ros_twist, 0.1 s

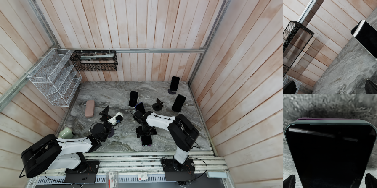R 196 -104 23, -3 -1 -100, 15 -99 0, 93. L 300 121 195, 98 -22 1, -13 -60 -79, 93. Camera -128 -63 888, 64 -1 -77, -2 -100 0

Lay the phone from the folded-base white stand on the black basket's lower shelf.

right_twist: {linear: {x: 0.050, y: 0.022, z: 0.124}, angular: {x: 0.30, y: -0.31, z: 0.17}}
right_gripper: {position: 0.093}
left_twist: {linear: {x: 0.001, y: 0.001, z: -0.003}, angular: {x: 0.00, y: 0.00, z: 0.00}}
left_gripper: {position: 0.093}
